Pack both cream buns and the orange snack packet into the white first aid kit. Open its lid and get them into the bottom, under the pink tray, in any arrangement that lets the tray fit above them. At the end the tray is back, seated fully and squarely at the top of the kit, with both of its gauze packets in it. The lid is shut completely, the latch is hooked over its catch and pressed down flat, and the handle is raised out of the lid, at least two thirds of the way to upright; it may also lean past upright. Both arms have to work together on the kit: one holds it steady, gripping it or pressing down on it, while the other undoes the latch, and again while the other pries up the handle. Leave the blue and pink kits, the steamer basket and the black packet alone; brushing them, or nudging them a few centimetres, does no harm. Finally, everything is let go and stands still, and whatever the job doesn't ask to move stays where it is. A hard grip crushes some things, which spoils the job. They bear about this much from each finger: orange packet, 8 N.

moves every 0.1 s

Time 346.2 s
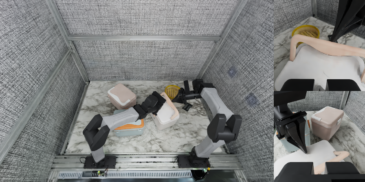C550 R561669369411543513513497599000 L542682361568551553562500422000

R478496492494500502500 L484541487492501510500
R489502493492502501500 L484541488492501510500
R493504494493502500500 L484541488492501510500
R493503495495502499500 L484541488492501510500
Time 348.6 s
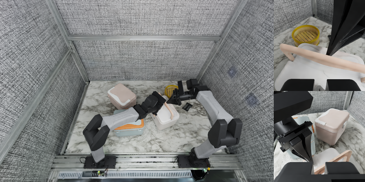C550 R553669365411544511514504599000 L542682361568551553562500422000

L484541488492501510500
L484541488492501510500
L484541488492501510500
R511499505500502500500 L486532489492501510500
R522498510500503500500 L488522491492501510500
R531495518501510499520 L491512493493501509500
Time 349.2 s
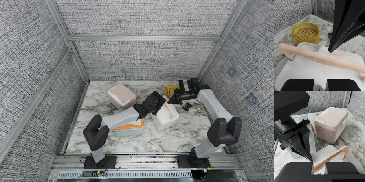C550 R556669366411544512517507598002 L541682361566554552562500422000

R534492525502515497520 L495504496494501507500
R528489525500519496540 L497490498496501505500
R523487523497522496525 L499477499497501503500
R519489517495522496540 L488471495500501500537
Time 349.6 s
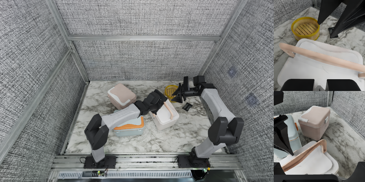C550 R564667376416547528533503594054 L540679360562561549562500421004

R517487512494521497525 L477471492501501499537
R515486509496519497514 L466477486500501500529
R513487506498515498500 L470479488501501499507
R512487505499513498500 L471483489501502499535
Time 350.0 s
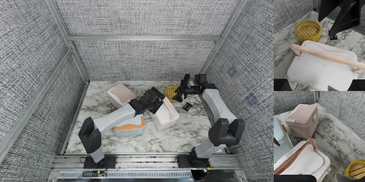C550 R567666380423551538547506588073 L535671357563560550563500422044

R511487504500512499500 L472492488500502501537
R510487505501511499500 L472496488499502502523
R509487503501510499500 L475495490
R508488501501508499500 L478494491
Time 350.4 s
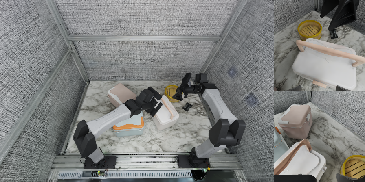C550 R569666382427553543555507583073 L529669356562560550563500422075

R507488501501507499500 L480496491
R507487502502506499500 L481497491
R506486502503506499500 L481498491
R506487502503506499500 L481498491
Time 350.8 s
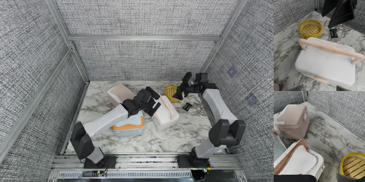C550 R570665383430554546559507581073 L526667354562560550563500422074

R506488501503505499500 L482498491
R505488500503504500500 L485500492
R504487499504503500500 L487501493
R503487499504503500500 L488503494
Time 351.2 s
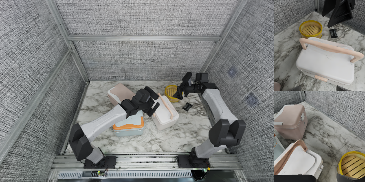C550 R571665384431555548560507579073 L525666354563560550562500422074

R503488498503502500500 L488503494
R503488497503502500500 L488503494
R502490498503501500500 L488503494
R502494499 L492500496
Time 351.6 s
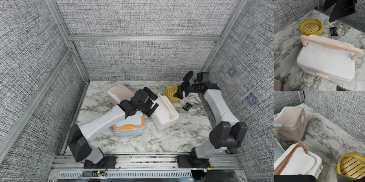C550 R571662383432553550561505579073 L523667353562561549562500422074

R502499500 L496499498
L498501498
L499502499
hold
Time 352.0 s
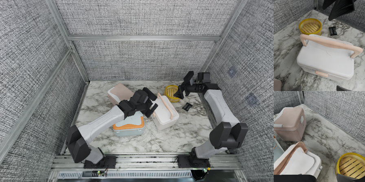C550 R571662383432553551562505579073 L522667352563561549561500421074

hold
hold
hold
hold
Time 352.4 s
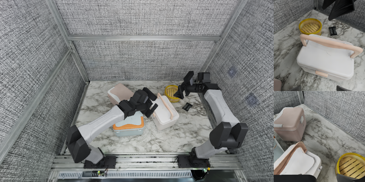C550 R571662383432553551562505579073 L522667352563561549561500421074

hold
hold
hold
hold
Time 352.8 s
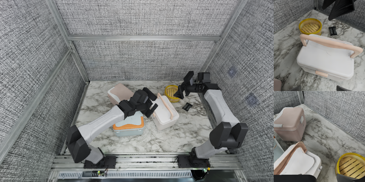C550 R571662383432553551562505579073 L522667352563561549561500421074

hold
hold
hold
hold
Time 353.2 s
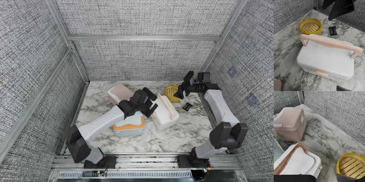C550 R571662383432553551562505579073 L522667352563561549561500421074

hold
hold
hold
hold
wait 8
done
